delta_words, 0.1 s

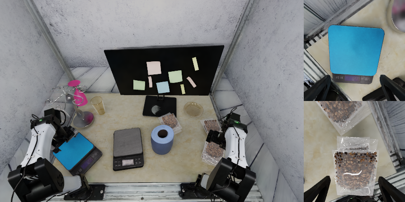R 363 756 338, 8 99 13, 86 0 -50, 87. L -481 733 344, -17 98 10, 52 0 85, 87. Camera 882, -1 75 66, 100 1 0

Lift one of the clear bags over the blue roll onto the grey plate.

R left 1 down 21 near 5 tipaway 0 L right 0 tipaway 0
